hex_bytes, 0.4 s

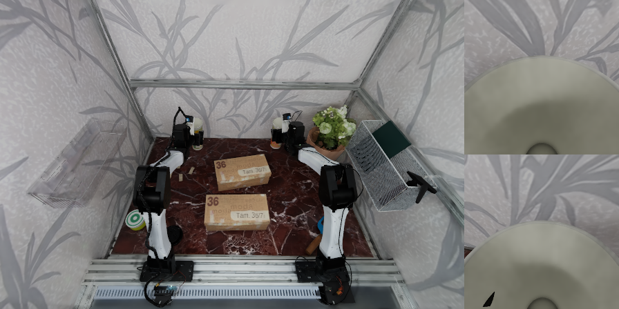R 261 681 763, -18 34 92, 98 -1 19, 77. L -187 681 743, 16 32 93, 99 1 -17, 77. Camera 879, 1 76 65, 100 -1 0

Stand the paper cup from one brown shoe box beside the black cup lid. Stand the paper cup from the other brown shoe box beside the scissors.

6DA84689B7C67F380733F7C26EAA8B8EE80D7B432B
